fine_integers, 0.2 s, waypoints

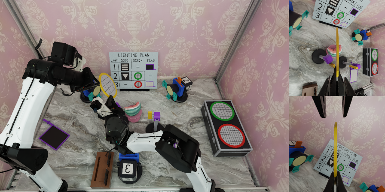R 364 103 261, 98 14 14, 5 -86 50, 4. L 372 157 350, 49 -43 -76, 5 -86 51, 22. Camera -127 -39 879, 63 -1 -77, -1 -100 1
36402,10276,26133,17803,6183,21340,378,37237,15656,34998,25427,2467,6418,2216

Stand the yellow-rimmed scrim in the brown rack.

36402,10276,26133,17803,6183,21340,0,38191,15204,34304,25445,2603,6673,2224
